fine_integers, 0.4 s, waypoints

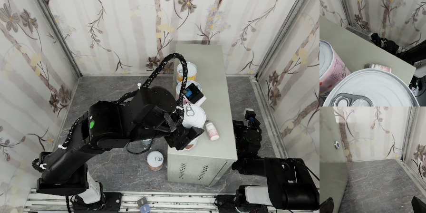R 355 -327 163, 99 -12 -8, -12 -99 -3, 94. L 143 -52 473, 41 -73 -55, -87 -49 0, 74. Camera -118 14 926, 56 3 -83, 3 -100 -2
35538,-32678,16349,22572,-1648,20881,9420,14251,-5221,47312,20811,-12180,11166,7445

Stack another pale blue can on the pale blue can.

35541,-32657,16369,22576,-1648,20899,9420,14151,-5188,45811,20913,-12187,11166,5856
